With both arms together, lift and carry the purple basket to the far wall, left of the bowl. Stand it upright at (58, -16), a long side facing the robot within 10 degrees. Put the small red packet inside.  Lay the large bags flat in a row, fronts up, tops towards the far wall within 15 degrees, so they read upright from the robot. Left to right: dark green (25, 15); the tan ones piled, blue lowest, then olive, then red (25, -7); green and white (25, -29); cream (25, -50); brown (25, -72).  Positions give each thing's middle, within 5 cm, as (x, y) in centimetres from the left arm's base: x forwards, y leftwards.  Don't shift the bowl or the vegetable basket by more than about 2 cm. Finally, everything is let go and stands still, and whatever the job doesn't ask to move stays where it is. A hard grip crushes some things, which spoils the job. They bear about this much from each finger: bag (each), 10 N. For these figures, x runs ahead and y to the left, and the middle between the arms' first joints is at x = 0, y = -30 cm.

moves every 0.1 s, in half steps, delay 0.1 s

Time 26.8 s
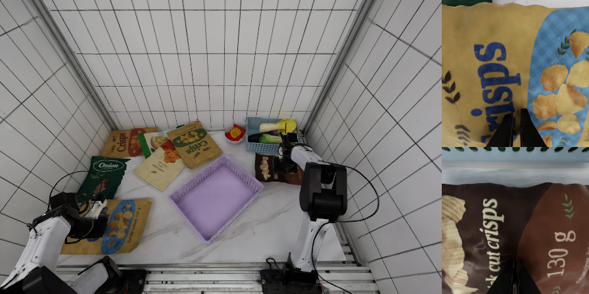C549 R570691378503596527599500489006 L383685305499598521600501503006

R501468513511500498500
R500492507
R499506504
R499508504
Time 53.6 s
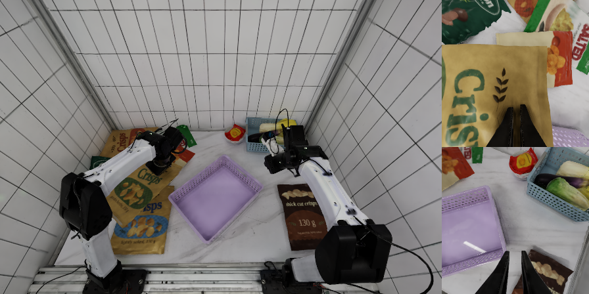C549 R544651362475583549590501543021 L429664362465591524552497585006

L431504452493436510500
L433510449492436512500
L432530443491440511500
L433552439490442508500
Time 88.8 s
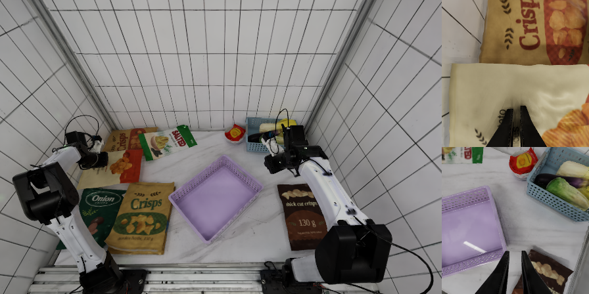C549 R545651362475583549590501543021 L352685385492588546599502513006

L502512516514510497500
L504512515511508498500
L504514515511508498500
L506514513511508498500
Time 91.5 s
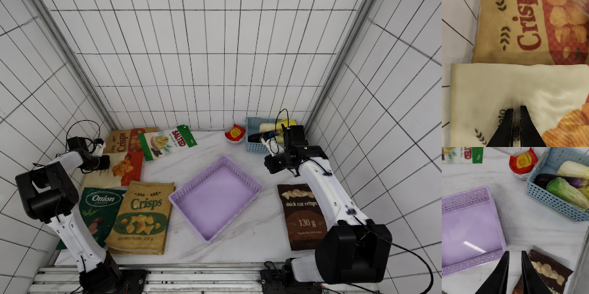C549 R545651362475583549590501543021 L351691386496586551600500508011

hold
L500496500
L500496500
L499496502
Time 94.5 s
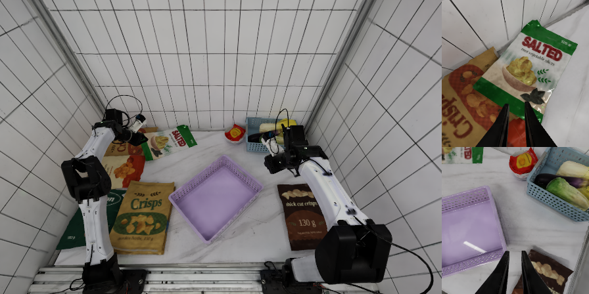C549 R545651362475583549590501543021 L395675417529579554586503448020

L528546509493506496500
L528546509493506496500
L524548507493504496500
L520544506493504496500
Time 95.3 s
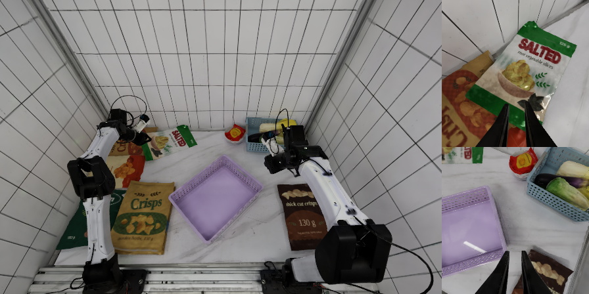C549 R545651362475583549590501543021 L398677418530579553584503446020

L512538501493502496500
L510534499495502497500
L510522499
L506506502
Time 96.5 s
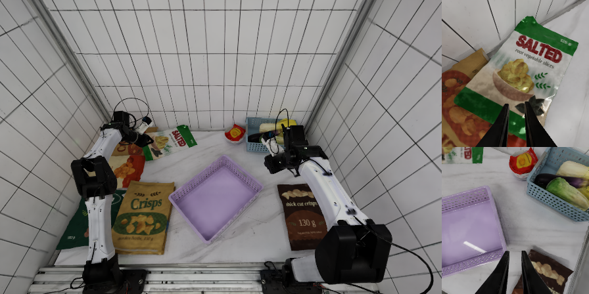C549 R545651362475583549590501543021 L400682419532580551584501445020

L503556492
L502532501
L498512511509502501500
L497506512509502501500
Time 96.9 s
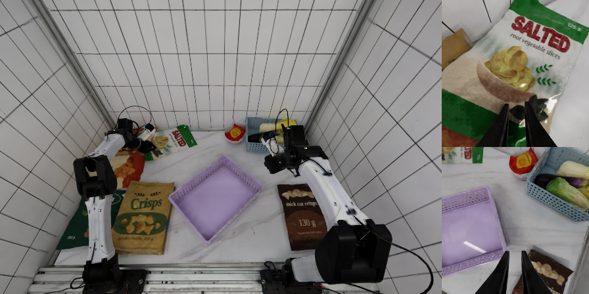C549 R545651362475583549590501543021 L401692416534581548583498445020

L497506508507500500500
L498512503
L496514502
L497506505
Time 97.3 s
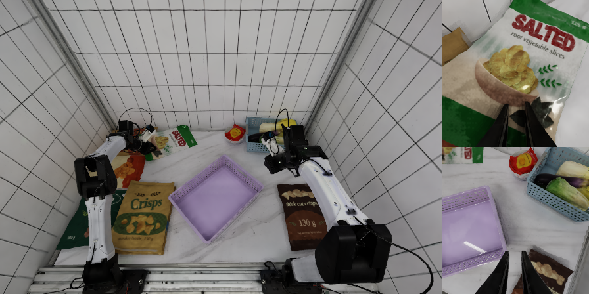C549 R545651362475583549590501543021 L401695417534580550583499445020

L496506507
L496512502
L497516501
L497514498
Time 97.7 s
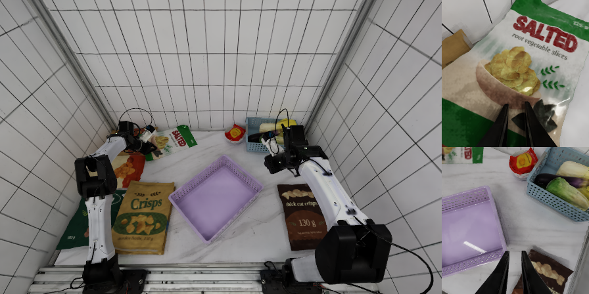C549 R545651362475583549590501543021 L401695418534579551583500445020

L496510499
L497510498
L497510498
L497510498
L497510498
L498510496
L498508496
L499508497
L499508497
L499508497
L499508497
L499506497
L499506497
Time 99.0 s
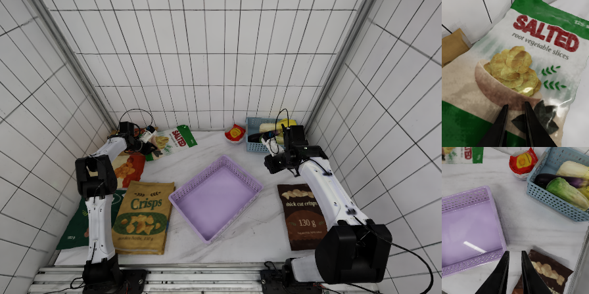C549 R545651362475583549590501543021 L401696418534579552583500444020

L499506497
L499506497
L499506497
L499506497
L499506497
L499506497
L501504496
L499504497
L499504497497500501495
L501504496497500501495
L501504496497500501495
L501504496497500501495
L501504496497500501495
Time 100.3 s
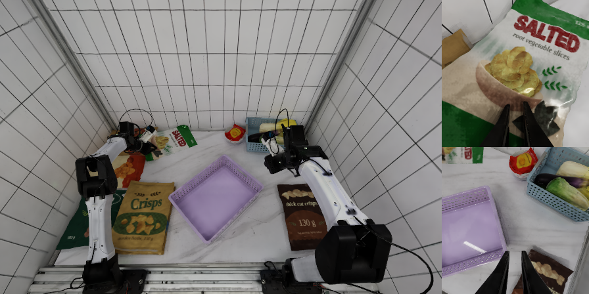C549 R545651362475583549590501543021 L401696418534578552583501445015

L501502496497500501495
L499502494497500501495
L499502494
L499504494
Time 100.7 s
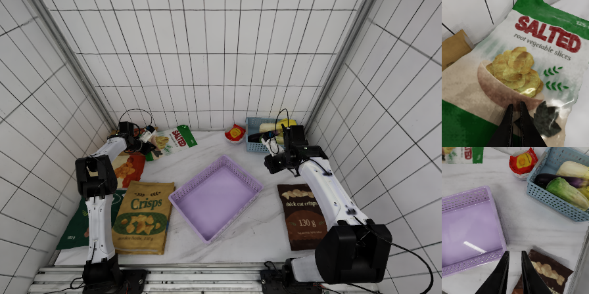C549 R545651362475583549590501543021 L400696419534578552583501445007

L501502496
L499502494
L501500496497500501508
L499500494
L516498494
L532498495
L547496495
L563494496
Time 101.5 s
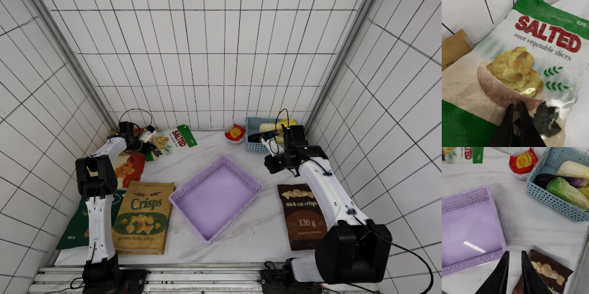C549 R545651362475583549590501543021 L400696419533578552584501445006

L564488494
L565484495
L560446497
L551408495499506497500
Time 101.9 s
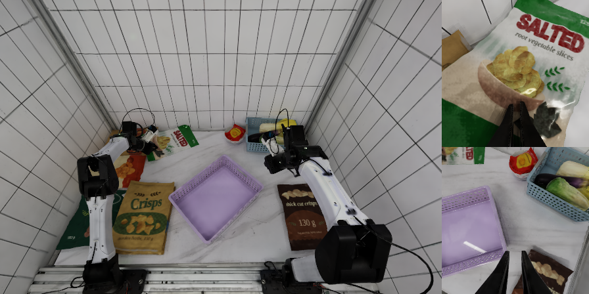C549 R545651362475583549590501543021 L403696418531580552584502446006

L541410496502504497500
L527414506508502496500
L509422518517500497500
L503418524518498498500
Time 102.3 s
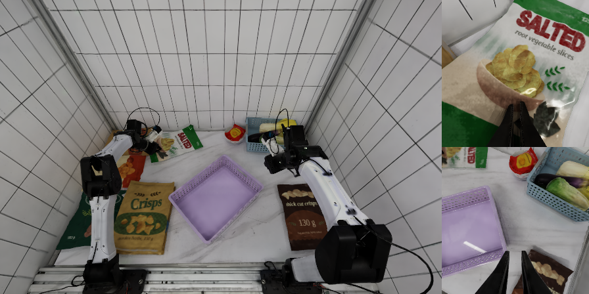C549 R545651362475583549590501543021 L409695415533583544583497444006

L504418527521498497500
L504418527521498497500
L504420527521498497500
L504426527520500499500
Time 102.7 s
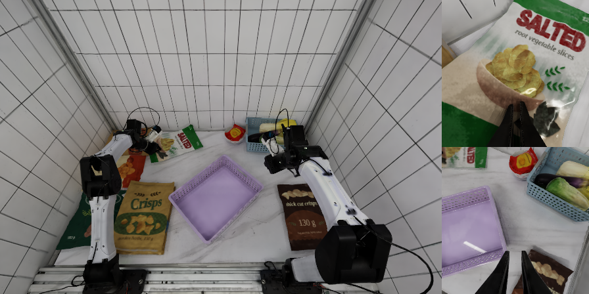C549 R545651362475583549590501543021 L409693414533583544583496445006

L502438526518500498500
L503460521514502500500
L503482517510502499500
L503496509
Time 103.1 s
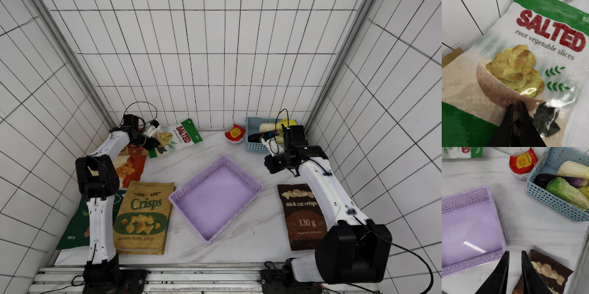C549 R545651362475583549590501543021 L409685417533580550583500445006

L503500507
L502502504
L502504501
L500504500
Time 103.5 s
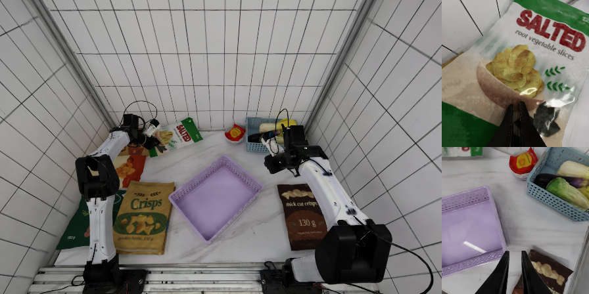C549 R545651362475583549590501543021 L409684418534579551583500445006

L498506499
L498506499
L498506499
L498506499
L498506499
L498506499
L477494480497494501500
L455484463498488499500
L438474445498482499500
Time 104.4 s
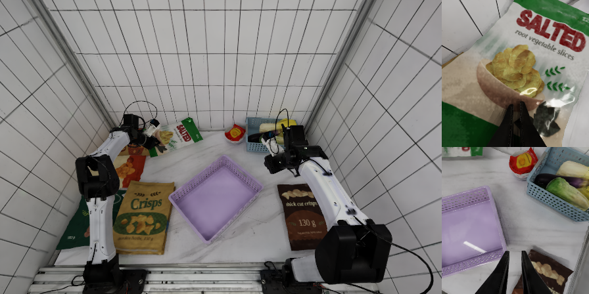C549 R545651362475583549590501543021 L409686415534580550583499445006

L440464460502484501500
L430458468506478502500
L431470464506472502500
L427488444499468502500
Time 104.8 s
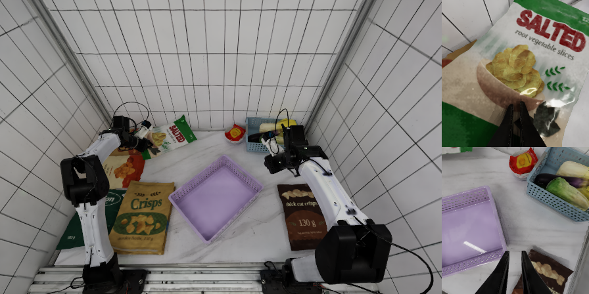C549 R545651362475583549590501543021 L401680408530579553587500451006

L415492444499462502500
L407490448501458503500
L407492448502456504500
L408496446502456504500
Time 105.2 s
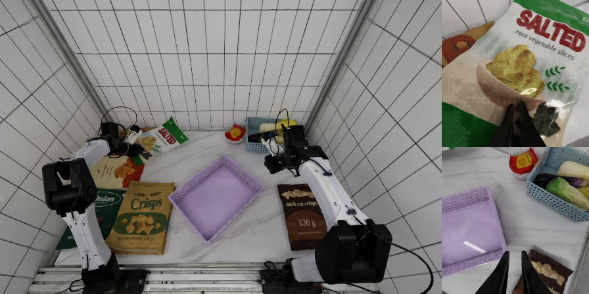C549 R545651362475583549590501543021 L390680399522580556594498466006

L411498446502458504500
L409498445502458504500
L428498460501468503500
L429498458501468503500
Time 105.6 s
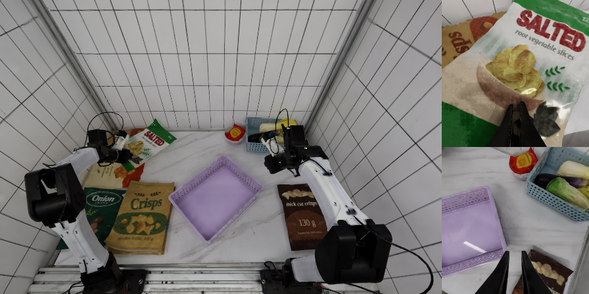C549 R545651362475583549590501543021 L379680390511580559599498483006

L427502454499468504500
L418506439498464503500
L428504450499468504500
L434506454499470504500
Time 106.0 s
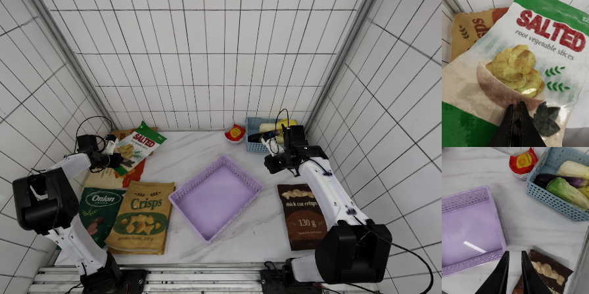C549 R545651362475583549590501543021 L371680384505580560600499494006

L444510461499474504500
L449512461498476503500
L451512462498478503500
L459508468498480503500
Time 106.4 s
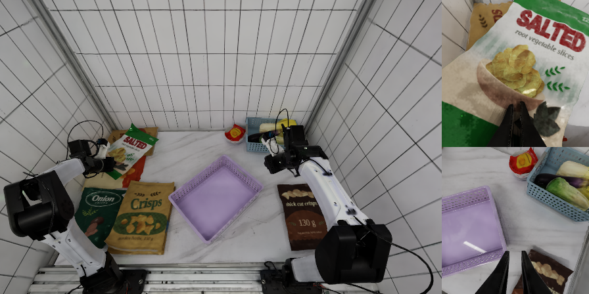C549 R545651362475583549590501543021 L363681379498580560600499504006

L469512475501484503500
L474516481501486503500
L478520483498488503500
L479520484498490503500
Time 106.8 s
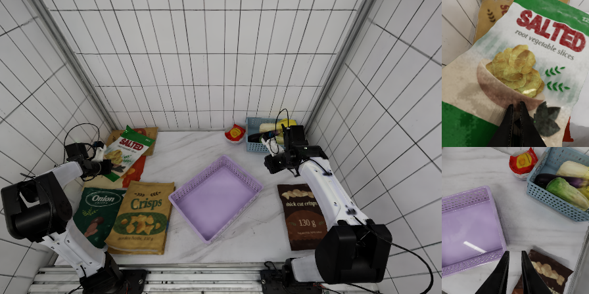C549 R545651362475583549590501543021 L361683377496579561600499507006

L479524484498490503500
L479530481496488502500
L482528481496490502500
L482524483494490501500
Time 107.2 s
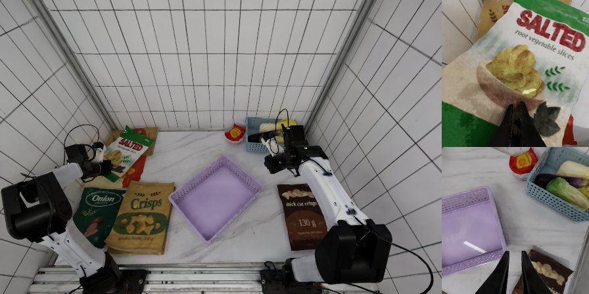C549 R545651362475583549590501543021 L361683377495578562600500508006

L482522483494490501500
L482522483494490501500
L485522483494490501500
L485522483494490501500
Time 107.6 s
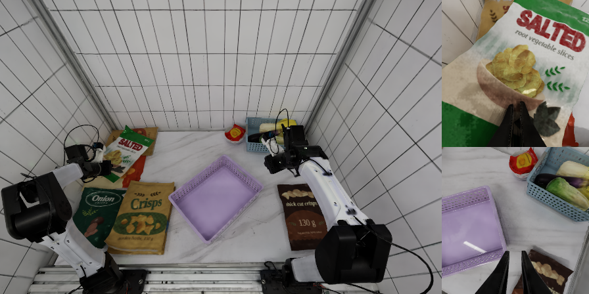C549 R545651362475583549590501543021 L360684377494578562600500509006

L487520484493492500500
L492514490496494499500
L496510495
L501510496
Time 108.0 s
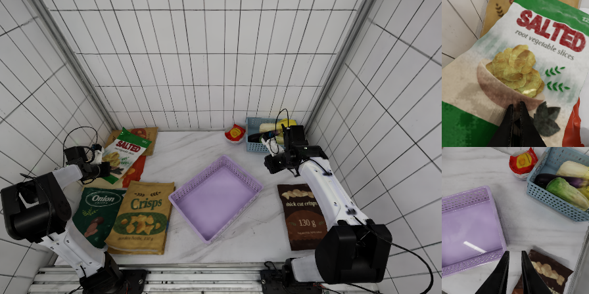C549 R545651362475583549590501543021 L358685376492579561599501512006

L502508497
L503508499
L502506501
L502504501
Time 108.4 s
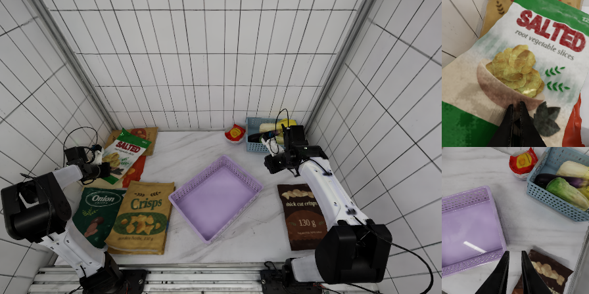C549 R545651362475583549590501543021 L358686375492580560599500513006

hold
hold
hold
R471494507503488502525 L502498501500502500514
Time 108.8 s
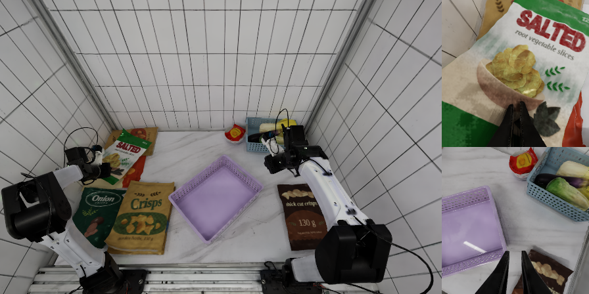C549 R545651362475583549590501543021 L358686375492580560599500513006

R441490516507476504525 L502498501500502500509
R431488521508470506514
R422488527510466507500 L502468501
R429492527513466506500 L502438501
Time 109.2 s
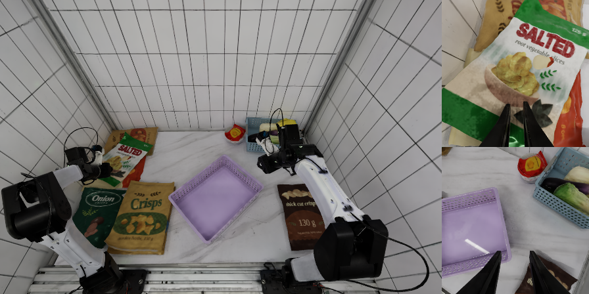C549 R537652363469583547585502552046 L359686375492580559599500513016

R432494527513466506500 L501410503
R438516524511470505500 L524406489503498502500
R447534522510474507500 L552414469503496502500
R453550520510478507500 L570432453499492502500
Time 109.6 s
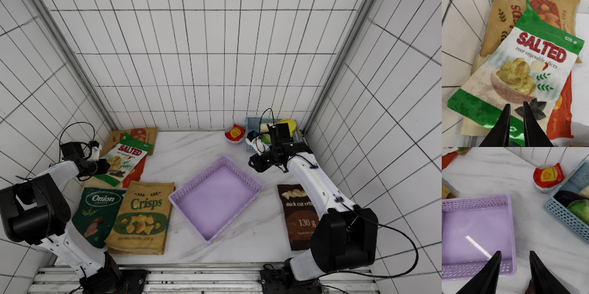C549 R530653366462581546579502562046 L359678375492580560599500514016

R460572514507484504500 L583456447496492499530
R462584513505488503500 L579472447494490498530
R466586516505490503500 L573480445494486498516
R473562516508492503500 L550480457496488499500
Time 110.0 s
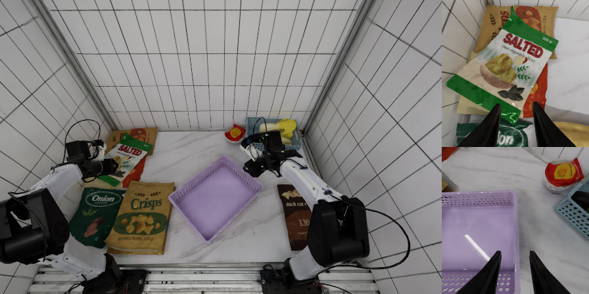C549 R525667366458580543574503567046 L373671368491581559599500515045

R480530516509494504500 L553480456496484499500
R484504513509494504500 L557482454494482501500
R485496512508496503500 L574486443494482501500
R487500506503496502500 L549486455497484501500
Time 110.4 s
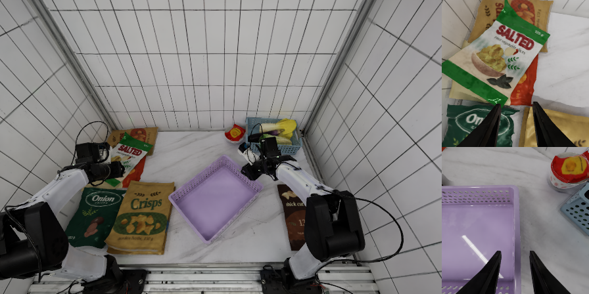C549 R524671368458579545574501567046 L384670362489582556598500520045

R487502501 L543488454497480501500
R488504499 L546492452494476501500
R490504501 L565496442492476502500
R494506498 L548494453494482501500
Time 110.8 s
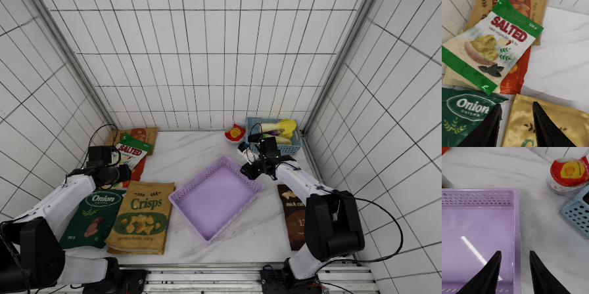C549 R523670369457578545573501568046 L392669358486583554597499525045

R497506498 L538494451494476501500
R498504499 L541496446494474501500
L560496439493474503500
L540496450494480501500
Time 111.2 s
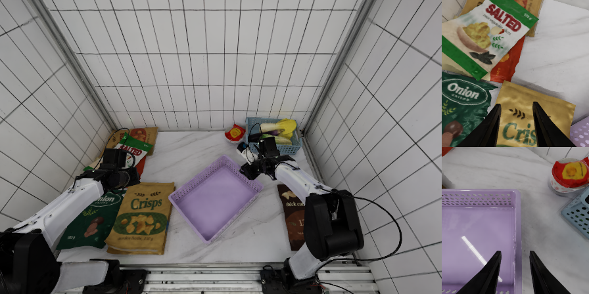C549 R522671369456578545573501568046 L403669352484584551595499531045

L531496449493476503500
L535498444493472503500
L555496438495474504500
L536490452498478503500
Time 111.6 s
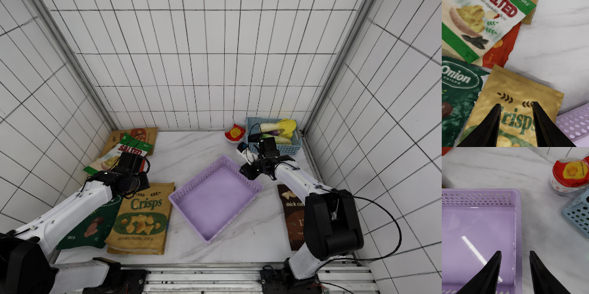C549 R522671369456578545573502568046 L413670346482587547593500537045

L528486454499476504500
L533484454499474504500
L553482449499476504500
L534486463499480504500
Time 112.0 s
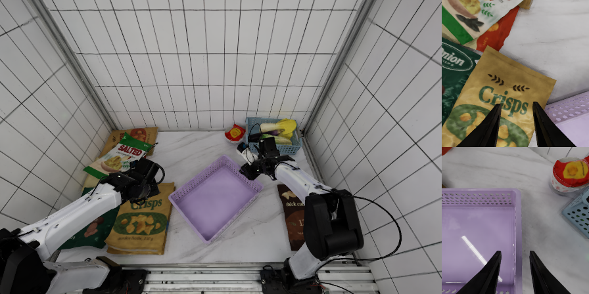C549 R522671369456578545573502569046 L423670339480588543590500543045

L527492460498476506500
L531494453498476506500
L551492448497478505500
L533490462498482506500
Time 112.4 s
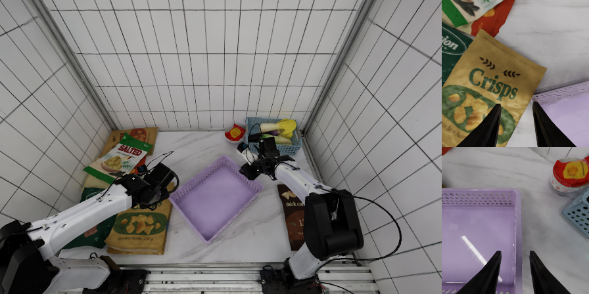C549 R522671369456578545573502569046 L435670332479589541587499549045

L525490462498478506500
L530490455500476507500
L547490447497478508500
L529490459499482509500
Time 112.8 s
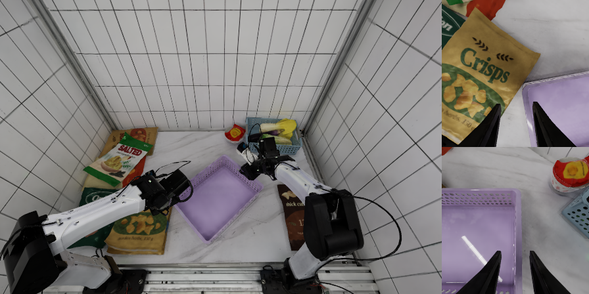C549 R522671369456578545573502569046 L443670328477590538584498555045

L524490461499480509500
L527490456497480508500
L540490450497480508500
L528492458497484508500
